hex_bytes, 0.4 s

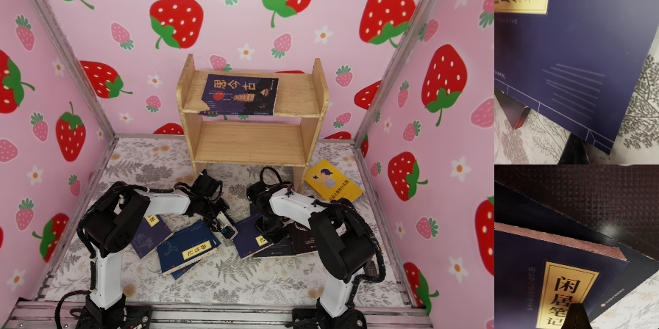R 94 839 356, 6 100 -8, 63 -9 -77, 0. L -46 859 436, 63 78 4, -64 54 -55, 0. Camera 872, 1 77 64, 100 -1 0

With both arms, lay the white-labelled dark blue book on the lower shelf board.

80A7C77FA800800800FFF8EB8A57E48127F983BFFF
